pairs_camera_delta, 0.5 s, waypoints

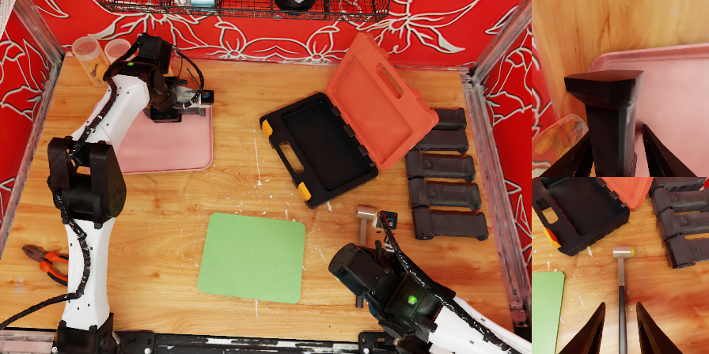R 208 151 780, 11 -25 96, 99 16 -7, 40. L -229 -177 981, 8 6 100, 2 100 -7, 59. Camera 852, 2 -41 -91

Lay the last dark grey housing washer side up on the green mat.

R: position x=+0 y=+0 z=+0 rotation rx=+0.0 ry=+0.0 rz=-0.1 grip=-1 | L: position x=+1 y=-1 z=-3 grip=-15
